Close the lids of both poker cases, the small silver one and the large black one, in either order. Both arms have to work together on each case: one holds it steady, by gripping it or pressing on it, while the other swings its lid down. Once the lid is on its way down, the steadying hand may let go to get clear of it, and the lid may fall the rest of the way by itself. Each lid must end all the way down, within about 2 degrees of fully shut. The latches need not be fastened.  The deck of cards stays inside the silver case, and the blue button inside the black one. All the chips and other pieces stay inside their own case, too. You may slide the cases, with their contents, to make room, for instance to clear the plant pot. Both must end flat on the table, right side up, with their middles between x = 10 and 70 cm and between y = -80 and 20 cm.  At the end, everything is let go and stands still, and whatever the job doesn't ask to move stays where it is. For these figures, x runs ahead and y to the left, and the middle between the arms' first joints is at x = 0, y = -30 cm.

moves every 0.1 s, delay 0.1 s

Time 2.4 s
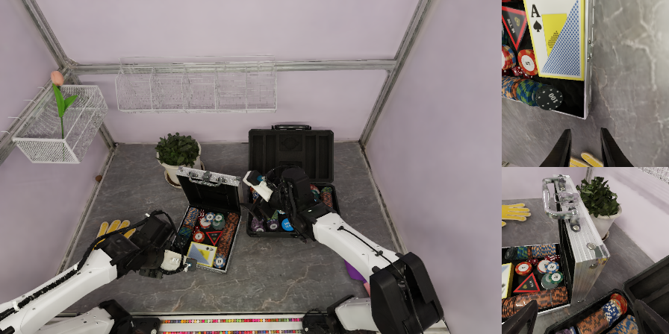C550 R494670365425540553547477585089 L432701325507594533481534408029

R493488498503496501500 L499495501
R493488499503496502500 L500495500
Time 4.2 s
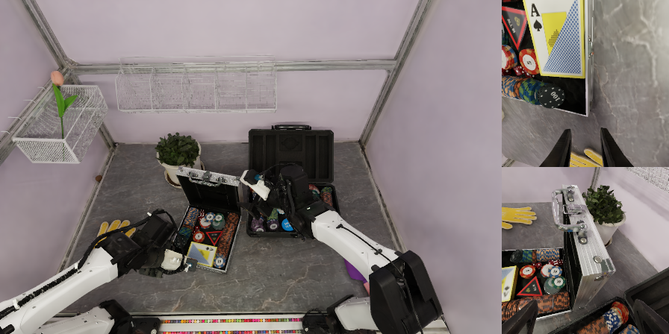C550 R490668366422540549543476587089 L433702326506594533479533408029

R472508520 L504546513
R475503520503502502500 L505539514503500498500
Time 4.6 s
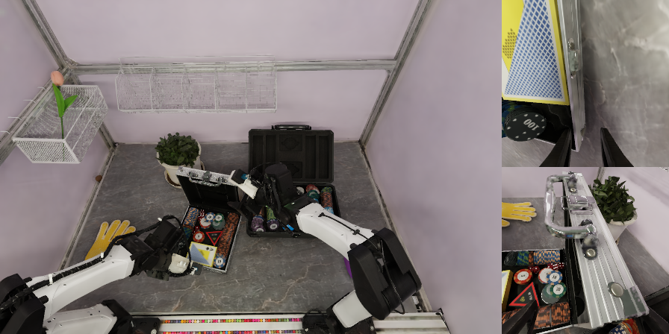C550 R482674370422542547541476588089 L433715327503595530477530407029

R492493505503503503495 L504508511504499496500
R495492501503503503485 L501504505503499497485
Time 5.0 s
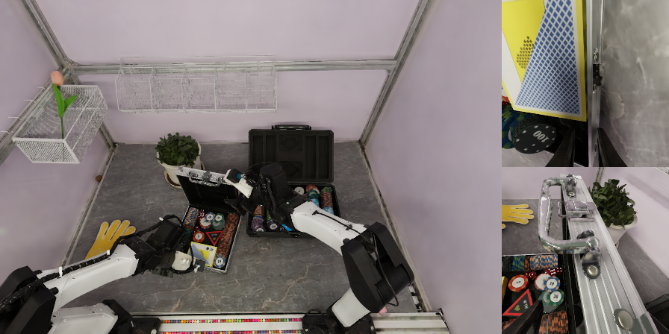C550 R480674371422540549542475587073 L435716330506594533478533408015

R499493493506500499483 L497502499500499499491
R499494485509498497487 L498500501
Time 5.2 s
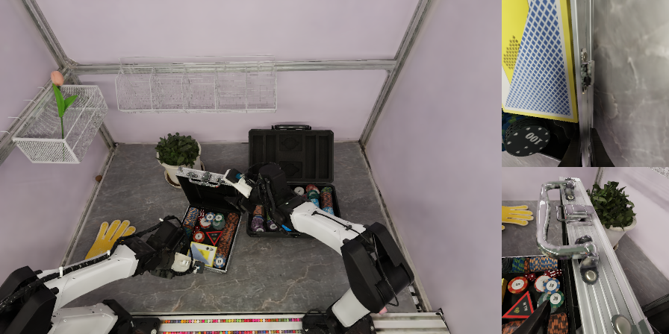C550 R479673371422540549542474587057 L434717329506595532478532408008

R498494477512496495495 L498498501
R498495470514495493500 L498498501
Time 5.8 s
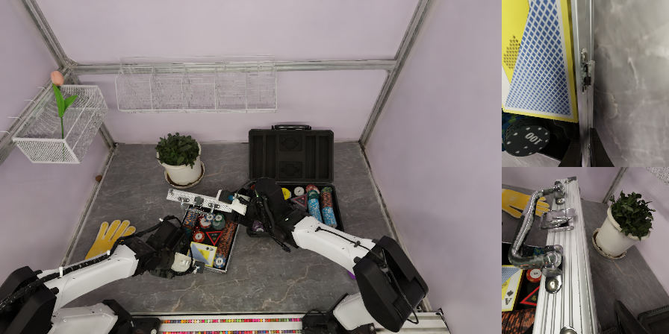C550 R476676355421541545527457586052 L434717329506595532478532408008

R500502475519497493500 L498499501
R500502478519498494500 L498493500502499499520
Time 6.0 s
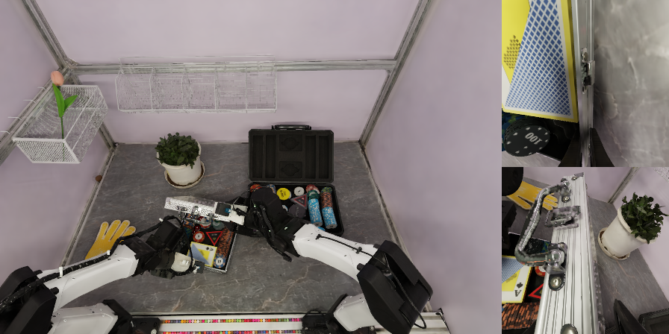C550 R475679349421543545521450584052 L434717329506595532478532408008

R500502481518498495500 L498488498502499500520
R500502485518499496500 L495480489501500500514
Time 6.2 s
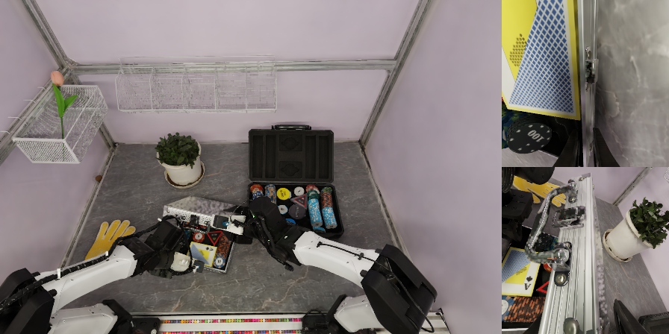C550 R474682344422544544515445582052 L434714330508593535480536409026

R501500488517499497500 L490476479
R501504485519498497500 L484474470497500502500
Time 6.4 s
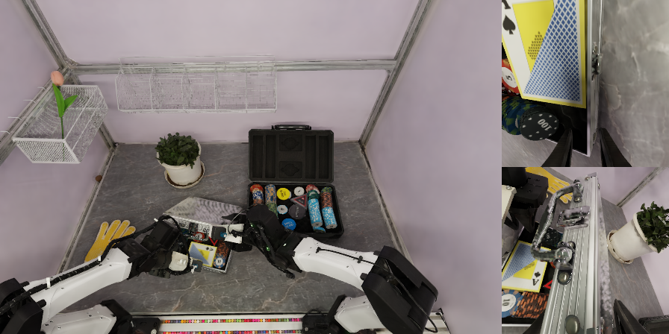C550 R474685341422544544511439579052 L433711328508593536480537409027

R500509481521497496500 L480475464496500503500
R499521476525495493500 L477482464494499504500
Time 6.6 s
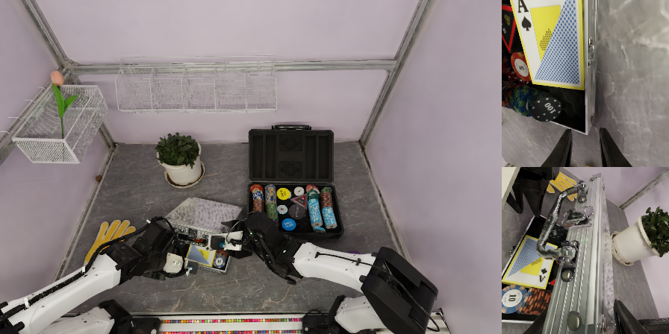C550 R474688336422544544505434575052 L431705325510592539480540411027

R497528475528493492500 L475486467493499504500
R506520486523496496500 L479491475493499504500
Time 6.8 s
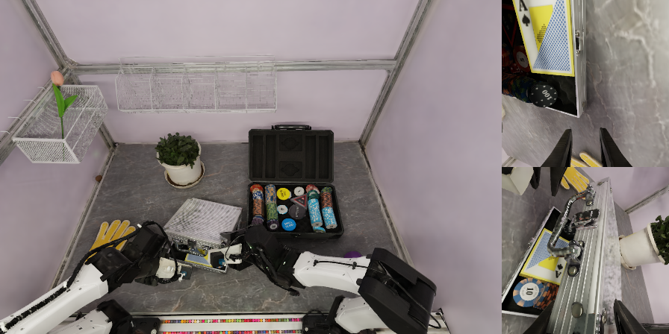C550 R474696330422545543495427568052 L428702320509592538479539410027

R516508497517500501500 L484494481494499504500
R526485504512507506500 L491498486494500503500
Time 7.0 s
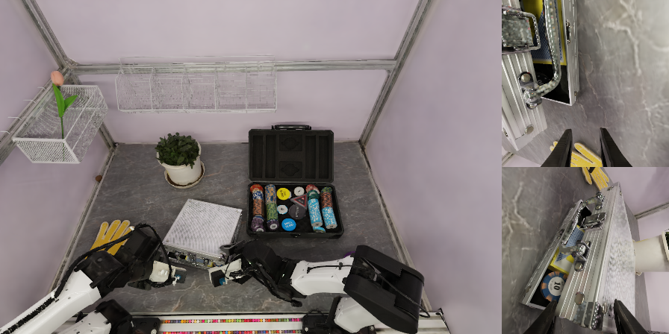C550 R476703326423548542487424563052 L425701318508592538481539410027

R532472505510512508500 L496499490495501502500
R531466504508516507500 L498499494496501501500
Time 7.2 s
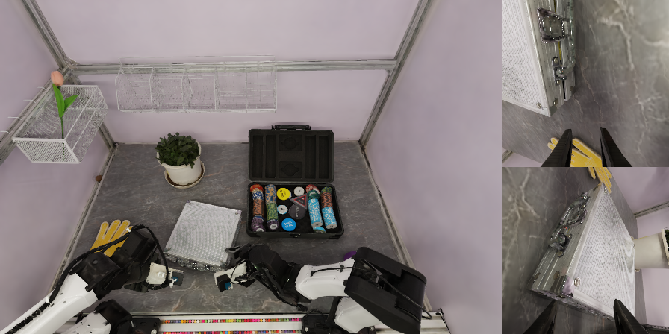C550 R480700326423543547492420559052 L424701317507593537480537409027

R529474502504518504500 L499498496
R522494502500515499500 L501498497
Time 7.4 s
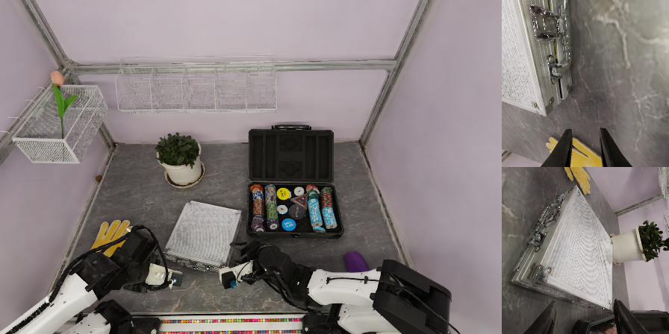C550 R483691327424535555501416555052 L424701317506593536480537409027

R518508502497511497500 L502498497
R514512504497508496500 L502499498
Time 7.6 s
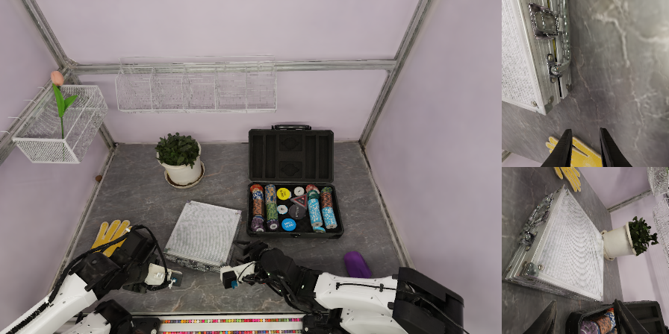C550 R484691327427536558502416555052 L424700316507593536480537409027

R510509502498506498500 L501500498
R507505501499504500500 L501501498
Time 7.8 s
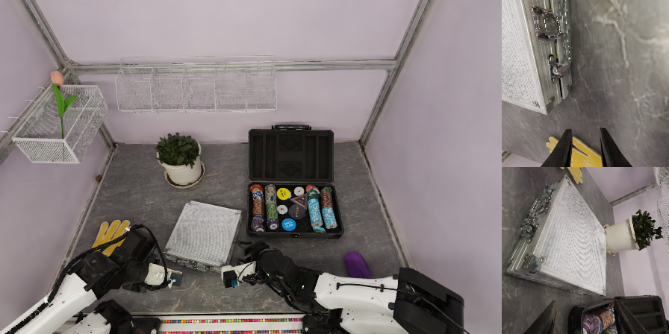C550 R485692327429538559501417555052 L424700316507593535480536409027

R506503501499504501500
R505503500
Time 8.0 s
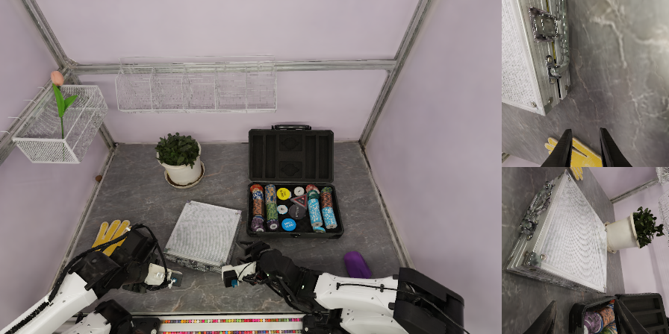C550 R486693328430539560502417556052 L424700316507594534479535409027

R503501500
hold
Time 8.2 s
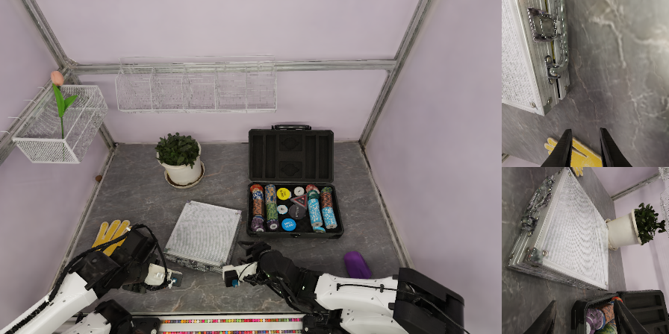C550 R487694328431539561503417556052 L424700316507594534479535409027

R500498500
R499498500
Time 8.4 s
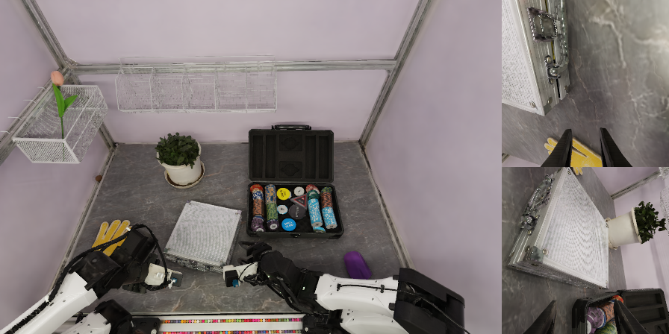C550 R487694328431539561504417556052 L424700316507594534479535409027

R499498500
R499498500
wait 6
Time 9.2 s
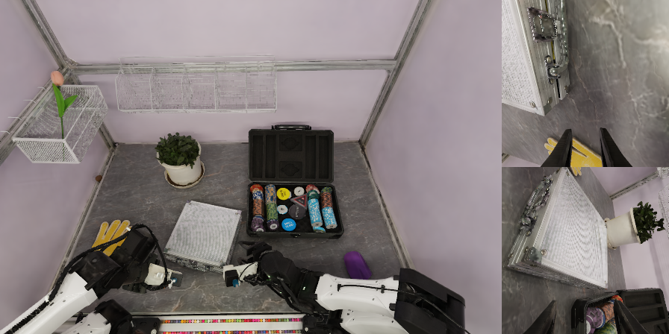C550 R487693328431538561504417556052 L424700316507594534479535409027

L504489504500500500493
L509478508500500500493
L521475519500499500484
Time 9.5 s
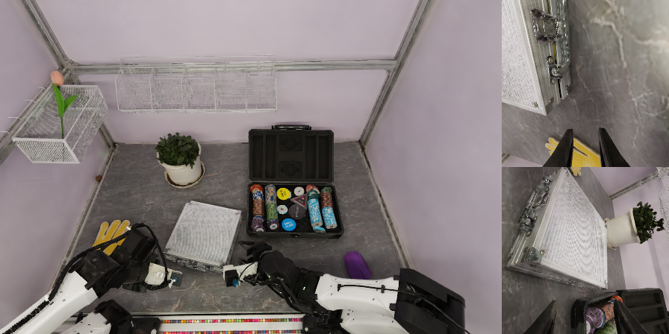C550 R487693328431538562504417556052 L425697317508594534479535409021

L529480525500498501488
L534495530499497502490
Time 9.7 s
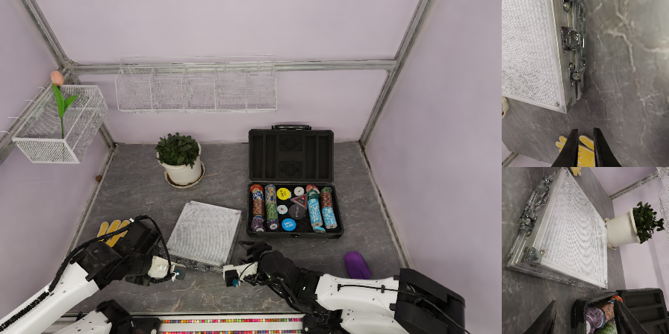C550 R487693328431538562504417556052 L430693321508594533477534409010

L537504534501497501500
L530514532503496499500
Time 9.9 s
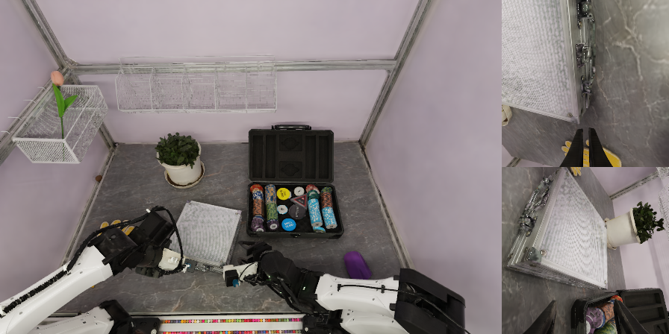C550 R487693328431538562504417556052 L436694325505596529476529407002

L524519527505496497500
L514521519505497497500
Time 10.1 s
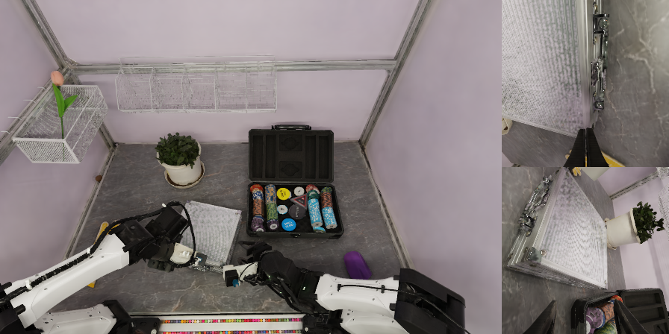C550 R487693328431538562504417556052 L441697329505595529477530407002

L508523511504498498500
L501523505503498499500
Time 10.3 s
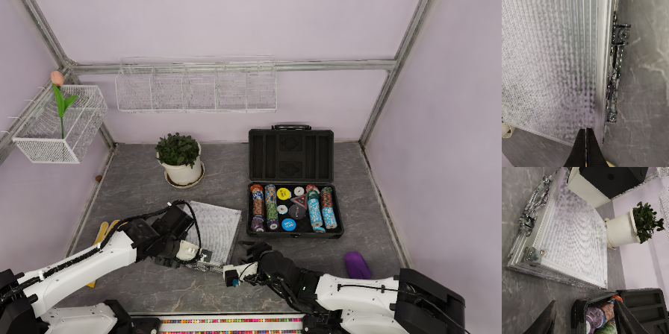C550 R487693328431538562504417556052 L443700331507595531478532408002

L499522503502498500500
L499517502
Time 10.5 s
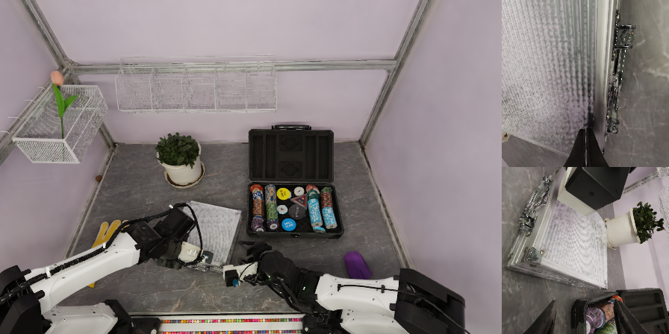C550 R487693328431538562504417556052 L443703331507595532478533408002

L498516501
L496516498
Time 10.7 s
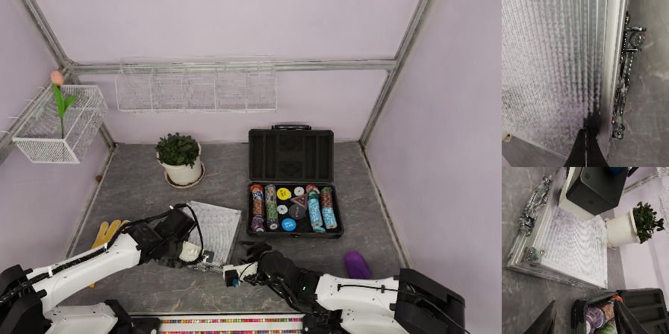C550 R487693328431538562504417556052 L444703333508594534479535409002

L494516496499499502500
L493516494498499503500
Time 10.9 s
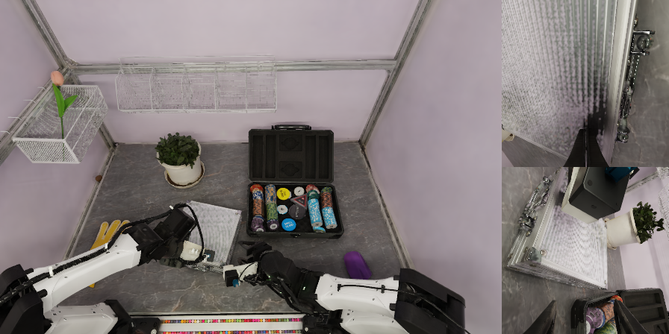C550 R487693328431538562504417556052 L444703333509593536479537409002

L492516493497499503500
L492516492497499504500
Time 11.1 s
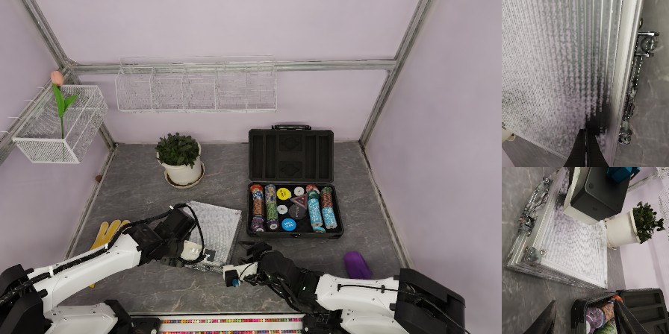C550 R487693328431538561504417556052 L444703334509593536479538410002

L492516492496499504500
L491516492496499504500
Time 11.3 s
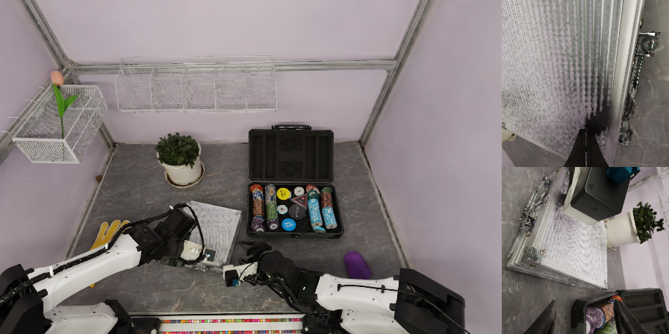C550 R487693328431538561504417556052 L444703334509593537479538410002

L491516492496499503500
L492516492496499503500
L488525488496499503500
L485534485496499503500
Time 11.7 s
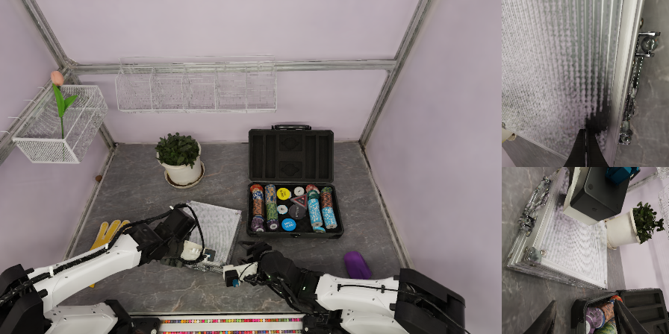C550 R487693328431538561504417556052 L444703334509592537479538410002

L482541482496499504500
L480548478493499505500
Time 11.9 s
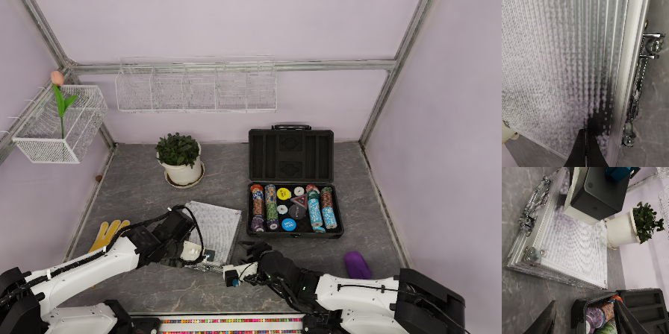C550 R487693328431538561504417556052 L445703334513590542481544412002

L479547477491499507500
L500500500500500500500
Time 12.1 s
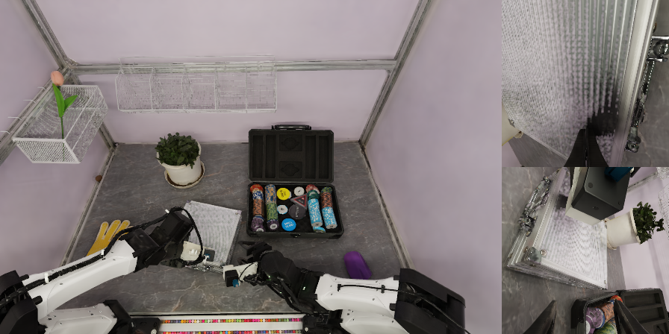C550 R487693328431538561504417556052 L445703335513589543482545413001

L500500500
L499498498
